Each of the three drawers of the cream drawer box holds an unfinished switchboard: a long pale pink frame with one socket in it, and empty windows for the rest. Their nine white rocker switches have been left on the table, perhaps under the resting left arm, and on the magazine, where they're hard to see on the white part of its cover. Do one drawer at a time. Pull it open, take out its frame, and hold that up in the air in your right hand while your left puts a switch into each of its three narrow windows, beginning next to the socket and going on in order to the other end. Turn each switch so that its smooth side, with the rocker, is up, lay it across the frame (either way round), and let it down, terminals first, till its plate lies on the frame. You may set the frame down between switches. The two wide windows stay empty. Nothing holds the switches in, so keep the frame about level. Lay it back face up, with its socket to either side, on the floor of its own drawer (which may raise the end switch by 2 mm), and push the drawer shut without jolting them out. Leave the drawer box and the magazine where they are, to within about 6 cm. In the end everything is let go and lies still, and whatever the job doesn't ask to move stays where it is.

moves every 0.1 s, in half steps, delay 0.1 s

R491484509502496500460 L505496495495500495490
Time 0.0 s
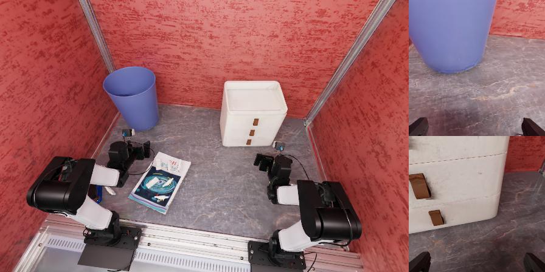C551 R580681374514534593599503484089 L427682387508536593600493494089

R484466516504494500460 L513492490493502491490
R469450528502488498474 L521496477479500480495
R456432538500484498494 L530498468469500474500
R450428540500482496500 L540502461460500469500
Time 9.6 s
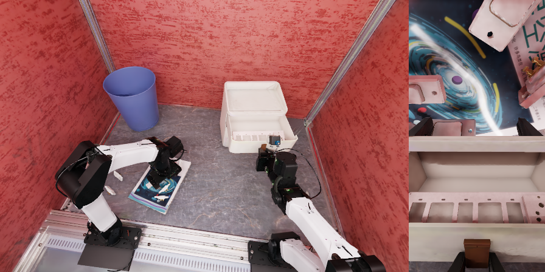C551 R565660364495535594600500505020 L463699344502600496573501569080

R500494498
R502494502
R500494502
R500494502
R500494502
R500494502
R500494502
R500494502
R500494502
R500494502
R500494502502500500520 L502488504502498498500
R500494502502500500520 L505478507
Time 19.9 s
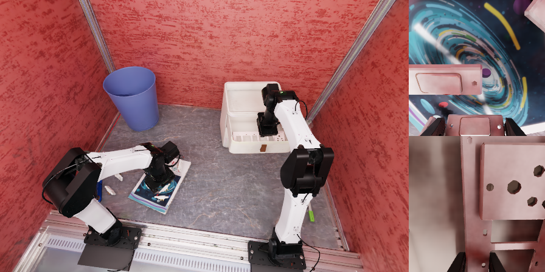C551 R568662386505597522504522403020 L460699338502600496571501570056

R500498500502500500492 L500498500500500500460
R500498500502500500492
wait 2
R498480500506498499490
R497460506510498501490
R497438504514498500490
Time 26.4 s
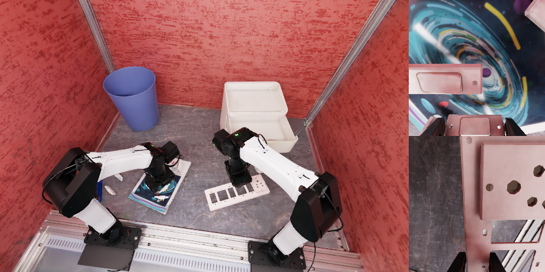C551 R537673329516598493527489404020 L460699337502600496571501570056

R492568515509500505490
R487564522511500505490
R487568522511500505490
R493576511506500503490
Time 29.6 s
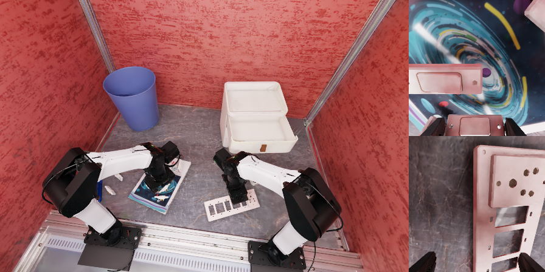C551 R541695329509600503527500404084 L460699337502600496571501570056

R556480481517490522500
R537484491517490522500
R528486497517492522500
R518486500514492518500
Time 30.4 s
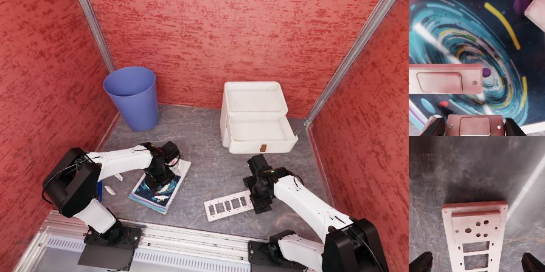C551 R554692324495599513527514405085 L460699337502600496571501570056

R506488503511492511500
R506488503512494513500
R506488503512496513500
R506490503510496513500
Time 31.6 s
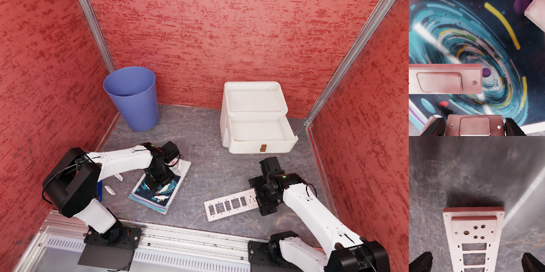C551 R558690324488597519528522406085 L460699337502600496571501570056

R498498502
hold
hold
hold
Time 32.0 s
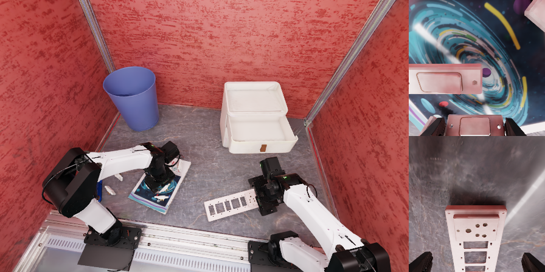C551 R557690324487597520528523407085 L460699337502600496571501570056

R502504498504500503500
R502508498509500507500
R503514496514500512500 L504484503504506498490
R502514500518500516500 L507466507509512493490
R500514502520498516500 L514446502515524490490
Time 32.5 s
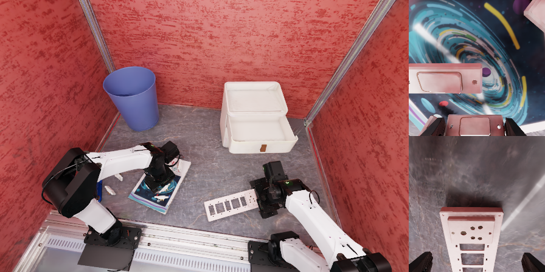C551 R559693322483595524526528408085 L460697338503600497572500569056

R497510506522496515500 L517434494517534490490
R495504509515496510500 L526440483519542494490
R493498511511496507500 L529450476520546496490
R492504515506496503500 L531458476520548498490
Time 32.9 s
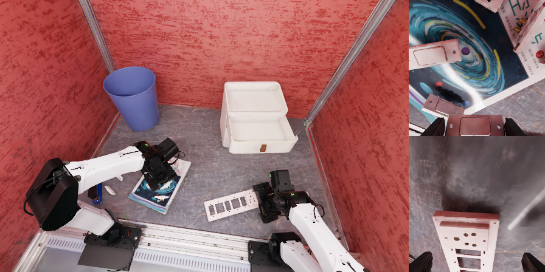C551 R559695321478592531525536410085 L465687336511599507583487554056

R492516517 L530458480524548495490
R492522517 L533456486526546495490
R492522517 L537452488529546492490
R492516519 L539452489529546492490
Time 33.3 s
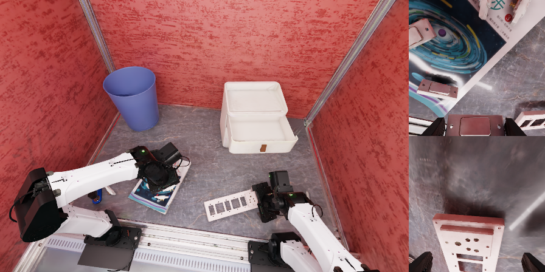C551 R558698322477592531525536410085 L471680330518598513593479531056

R492512519 L541452491531546492490
R494510517 L544450495531546490490
R494512515 L546450494533546490490
R493512513 L548448496535544488490
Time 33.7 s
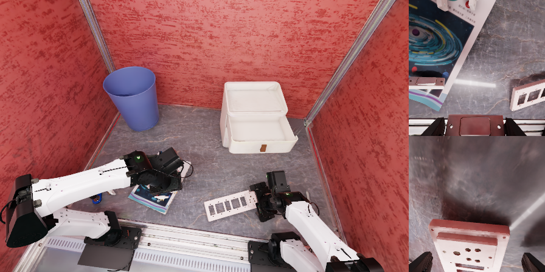C551 R557700324477592532526538411085 L476673326526595519596473505056

R493512513 L552444496537544486490
R493512513 L556442497536544484490
R495512513 L558438499536542484490
R497508510 L561438501536540482490
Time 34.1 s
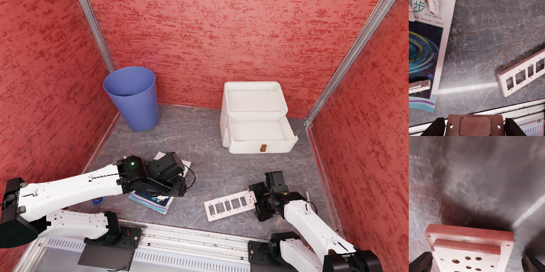C551 R557702324476592532526538411085 L482667322536590524593469480056

R497504508 L561438501536540482490
R498504504 L565438502538538477490
R498506502 L571434504539538475490
R500506500 L579432507541536471490
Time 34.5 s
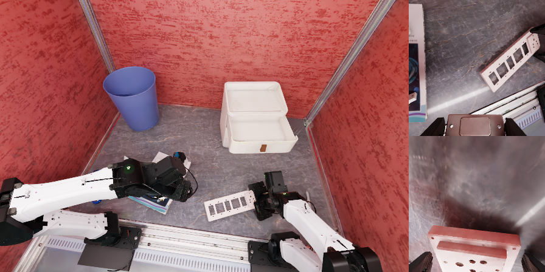C551 R556702325476591533526539412085 L488661319546584527584467457056

R500506500 L584430510541536469490
R502506498498502500469 L588428514542534467490
R502506498498502498469 L590428515542534467490
R502502500498502498483 L592432515542534467490
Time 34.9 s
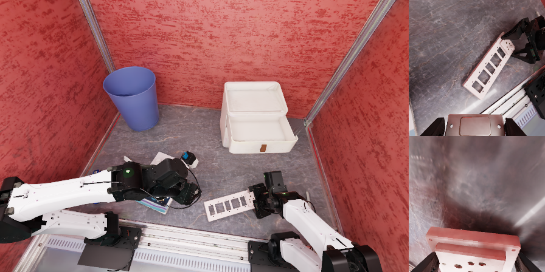C551 R556702326476591533525539411069 L497654318560575529571467438056

R502502498498502498485 L595440517543534469490
R504502498498502498485 L595448517543534469490
R503502496498500498485 L594452515541534471490
R502482500500500498490 L596454515543534469490
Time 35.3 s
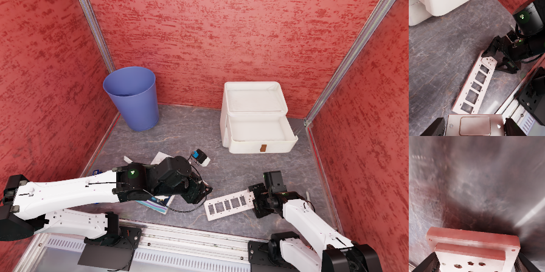C551 R556702326476591534525539411069 L508648320572563531557472423056

R502464504502500500490 L597458517545532468490
R504440500494500497490 L597460519547532468490
R501420494486500498490 L597460519549530468490
R498414496479500496490 L595468519547530470490
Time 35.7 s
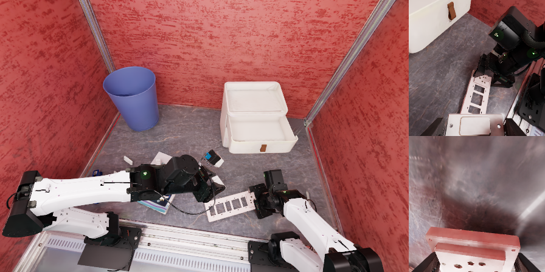C551 R557697325478593529525534409069 L519646321581551529543483411056

R499422488471500497490 L591476517545528472490
R500442482469500496490 L578502515536522482490
R498448482473500497490 L566524514525516489490
R498462486484498498490 L544516513517510490490
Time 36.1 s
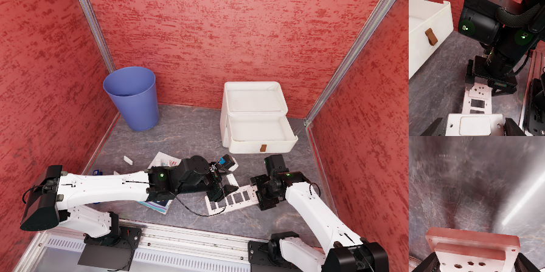C551 R557687326481597518525522406069 L530649322586543526531495405056

R497464492488498499490 L536522512511508495490
R496466498490500499490 L531520510509506495490
R495468505494500501490 L529518511509504495490
R495464507494498501490 L530516513507504493490
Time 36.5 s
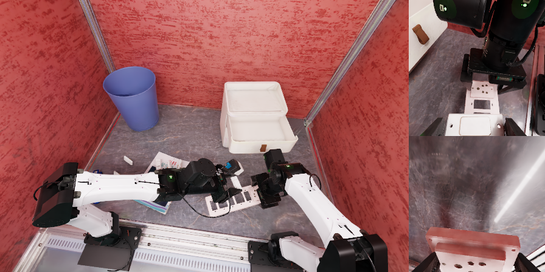C551 R557684325483598511526515405069 L533655323585546525529498404056

R496462502492500501490 L534506512509504489490
R496466502 L531498510507502487490
R495466505 L531498510507502487490
R494468503496498500490 L529494511507502487490
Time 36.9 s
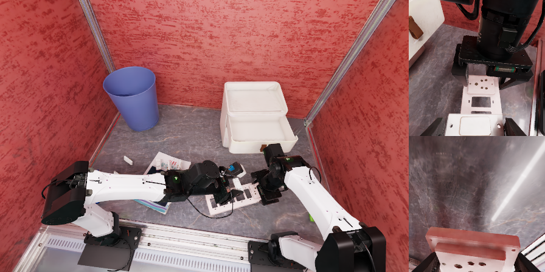C551 R557681325484598507526511404069 L535658323585547524528499404056

R495466507 L529494511507502487490
R495470509 L527492511507502487490
R495478505 L529490511507502487490
R496484500 L531490510507502487490
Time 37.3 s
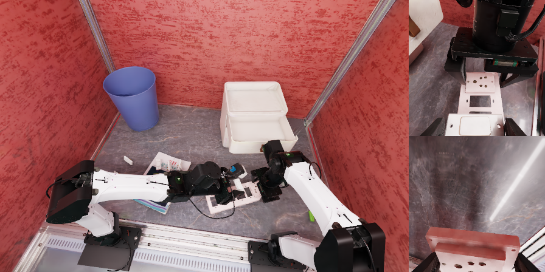C551 R557679326485599505527509404069 L536660323585547524528499404056

R496484500 L533492510507502487490
R494484503 L531486510507502487490
R495484505 L527478511506500485490
R495486505 L526472511508500485490
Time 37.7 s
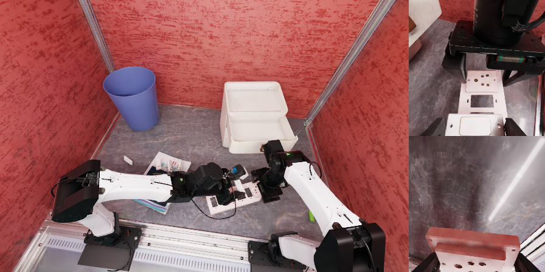C551 R557678326485599504527508404069 L537663324584548524528499404056

R495490505 L524472511508500485490
R496494500 L523474509506502485490
R496496500 L523474509506502485490
L521476508507502487490
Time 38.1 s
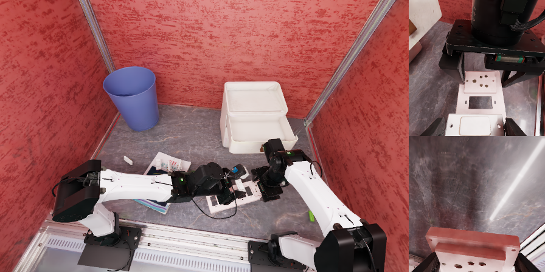C551 R557677326485599505527509404069 L539662324585546524528499404056

L515480506505500489490
L508484503503500492490
L504490503
hold
